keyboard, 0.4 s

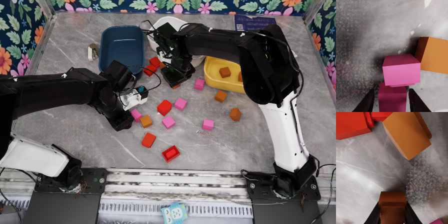R 26 676 490, -9 99 14, 84 0 54, 31. L -147 673 334, 14 98 10, 59 -1 -81, 51. Camera 693, 0 88 48, 100 0 0

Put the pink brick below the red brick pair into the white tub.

R> x12 L> d1 x2
